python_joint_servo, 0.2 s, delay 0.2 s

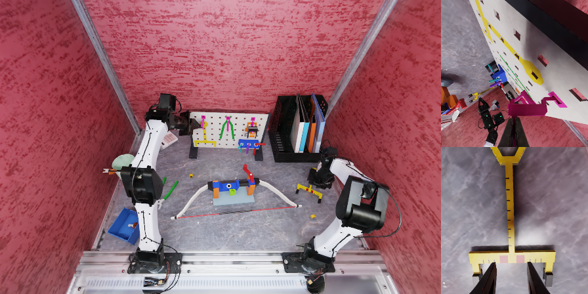R joints -18 101 68 -48 1 9, 327 -422 52, 13 -8 -99, -47 -88 1, 32. L joints -5 122 130 -59 41 -93, 507 149 276, 41 -70 -59, 80 -4 60, 5. Camera -111 64 879, 63 -2 -77, -1 -100 2
right.servo_j([-0.322, 1.766, 1.187, -0.840, 0.020, 0.166])
right.gripper.move(0.032)
left.servo_j([-0.083, 2.132, 2.261, -1.034, 0.721, -1.614])
left.gripper.move(0.005)

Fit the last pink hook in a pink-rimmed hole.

left.servo_j([-0.088, 2.133, 2.260, -0.998, 0.703, -1.609])
left.gripper.move(0.000)
